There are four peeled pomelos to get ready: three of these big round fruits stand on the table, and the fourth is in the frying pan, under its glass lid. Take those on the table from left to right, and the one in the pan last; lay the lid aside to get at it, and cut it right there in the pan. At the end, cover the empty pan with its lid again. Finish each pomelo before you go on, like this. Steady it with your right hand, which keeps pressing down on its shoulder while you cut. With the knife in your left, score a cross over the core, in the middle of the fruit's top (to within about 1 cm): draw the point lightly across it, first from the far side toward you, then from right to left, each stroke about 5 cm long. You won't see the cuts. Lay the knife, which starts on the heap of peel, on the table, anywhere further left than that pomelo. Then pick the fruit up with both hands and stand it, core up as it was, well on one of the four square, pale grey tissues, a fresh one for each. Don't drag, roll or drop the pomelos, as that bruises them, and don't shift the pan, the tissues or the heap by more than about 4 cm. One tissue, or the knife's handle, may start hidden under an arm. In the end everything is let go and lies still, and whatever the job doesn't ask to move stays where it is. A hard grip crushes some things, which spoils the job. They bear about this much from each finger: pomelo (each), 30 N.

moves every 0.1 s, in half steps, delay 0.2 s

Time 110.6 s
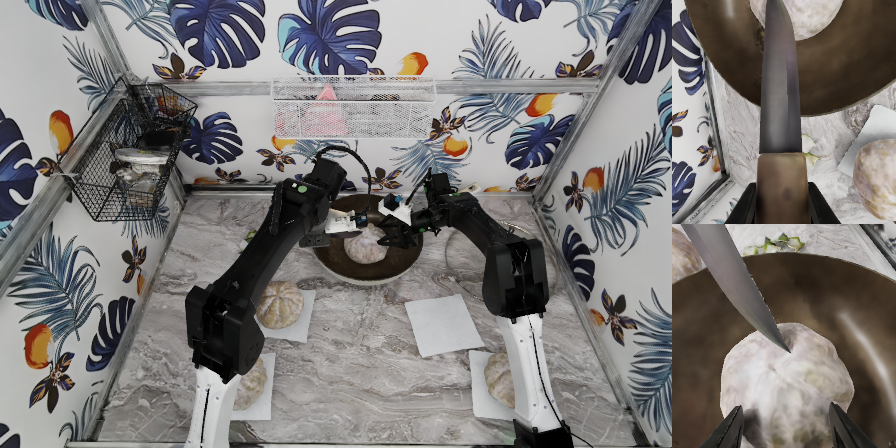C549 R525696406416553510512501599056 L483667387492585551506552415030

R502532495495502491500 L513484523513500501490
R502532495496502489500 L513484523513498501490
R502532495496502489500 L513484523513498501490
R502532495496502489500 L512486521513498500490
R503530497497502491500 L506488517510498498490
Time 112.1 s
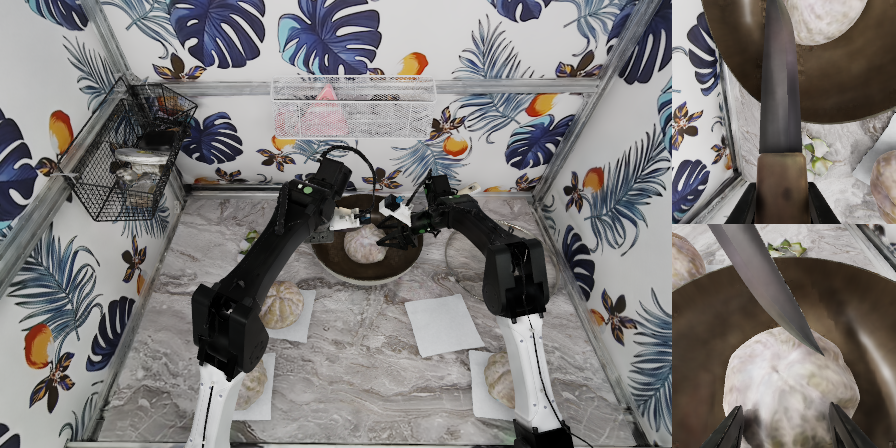C549 R524696406415551509512503599056 L485667390491582556505557418030

R506530498497502491500 L500488496
R506530498496502489500 L501490497
R506530498496502489500 L501494497
R506530498496502489500
R506530498497502491500 L502504499
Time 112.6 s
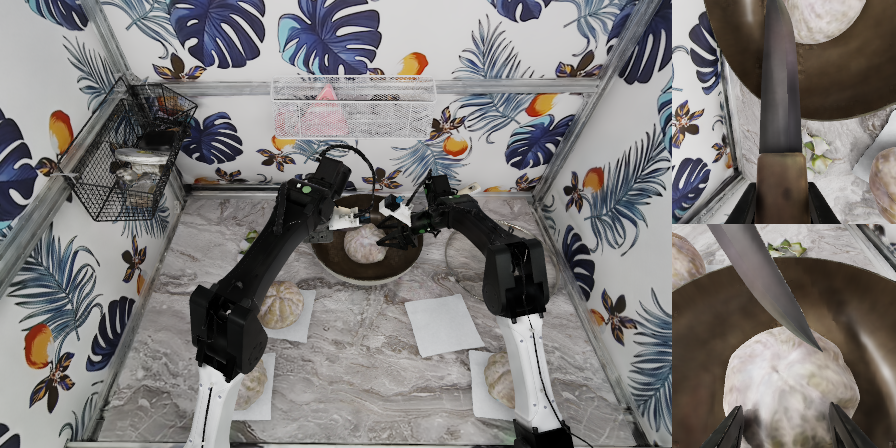C549 R524696406415551509512503599056 L484666390491582556505557418030

R506530498497502491500 L501506502
R506530498496502489500 L502506499
R506530498496502489500 L500506500
R506530498497502491500 L500506500
R506530498497502491500 L500506500
R506530498497502491500 L500506500
R506530498496502489500
R506530498496502489500
R506530498497502491500
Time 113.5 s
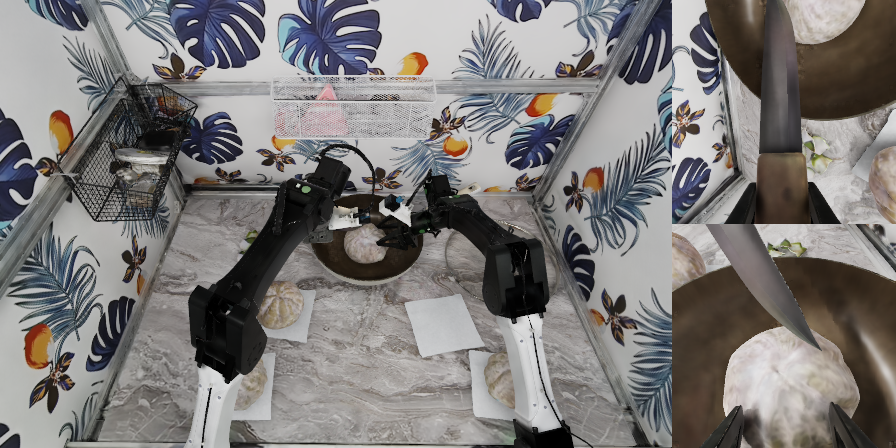C549 R524696406415551509512503599056 L484665390491582557505557418030

R506530498497502491500
R506530498497502491500
R506530498497502491500 L500504504
R506530498496502489500 L498510505
R506530498496502489500 L495516508
R506530498497502491500 L493518509
R506530498497502491500 L492512512
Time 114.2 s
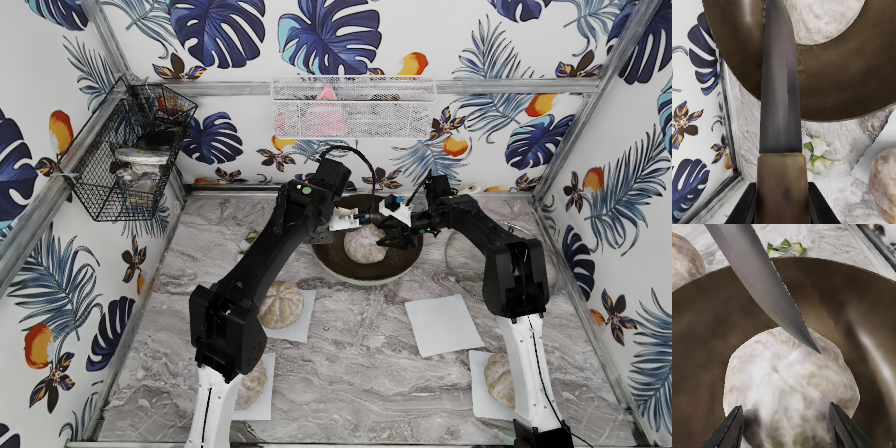C549 R524696406415551509512503599056 L485667390491582556505557418030

R506530498497502491500 L491514510
R506530498497502491500 L488516509
R506530498497502491500 L484520508
R506530498497502491500 L482516504
R506530498497502491500 L484514502
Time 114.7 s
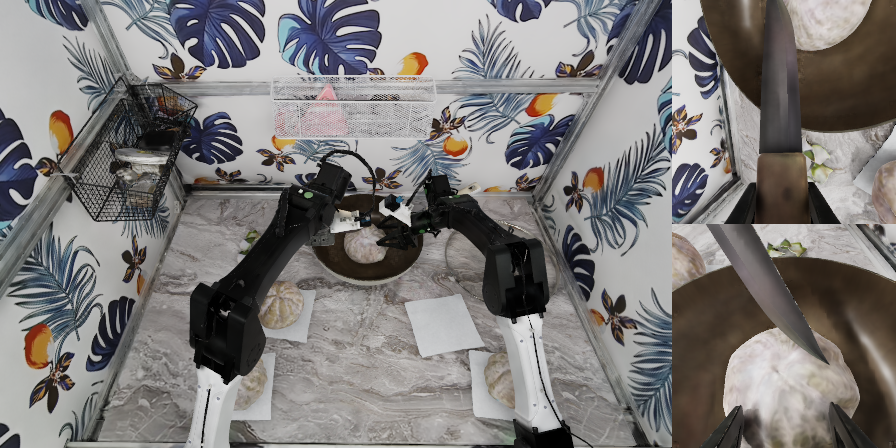C549 R524696406415551509512503599056 L485669391492581558506558419030

R506530498497502491500 L484510491496500506490
R506530498497502491500 L483508483496502506490
R506530498497502491500 L483506472496502506490
R506530498496502489500 L484504461494502507490
R506530498497502491500 L484506457494500507490
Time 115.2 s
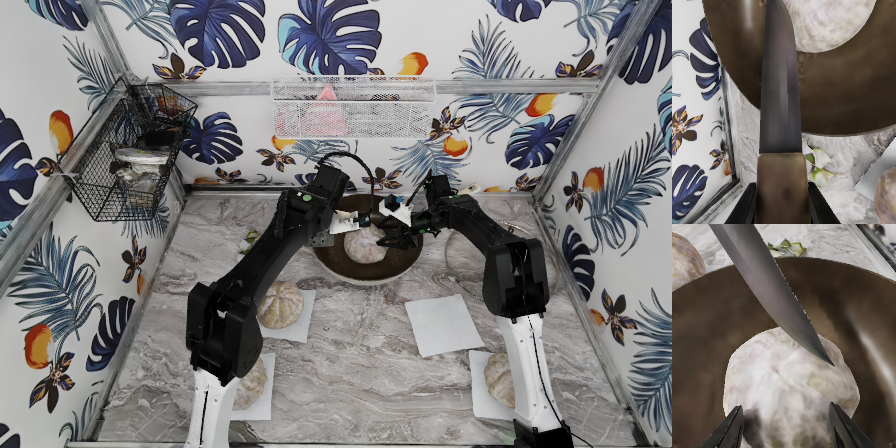C549 R524696406415551509512503599056 L485670391494581559507559420030

R506530498497502491500 L484508457494500507490
R506530498497502491500 L488514457494502507490
R506530498496502489500 L488518457494500507490
R506530498497502491500 L489518464494500507490
R506530498497502491500 L489516470496498506490
